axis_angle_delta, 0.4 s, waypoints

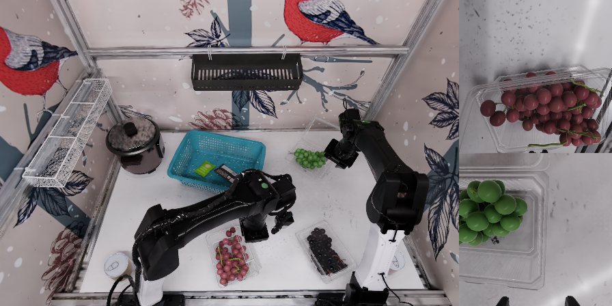R 454 -327 131, 25 0 -97, -60 -78 -16, 35. L 166 4 158, -2 5 -100, -99 -16 1, 0. Camera -118 61 885, 64 0 -77, -1 -100 -1

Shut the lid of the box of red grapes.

right position: 0.2 0.2 0.0; rotation: 0.98 -0.21 0.06 0.7; gripper: 3.4
left position: -1.4 5.4 -3.6; rotation: -0.88 -0.46 -0.07 7.1
